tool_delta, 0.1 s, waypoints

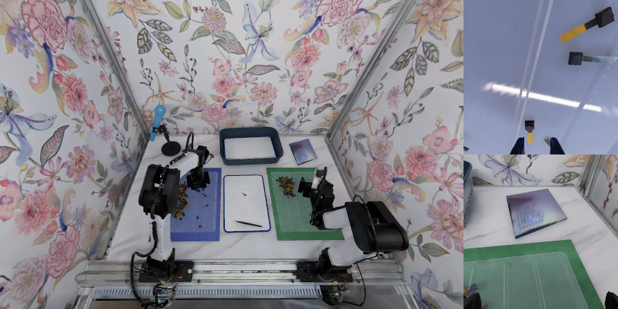R 398 783 503, 21 30 93, 98 -9 -19, 94. L -145 843 486, 1 100 -4, 97 1 25, 20. Camera 873, 1 76 64, 100 -1 0

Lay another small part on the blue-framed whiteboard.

R500500500 L505497487498505499501
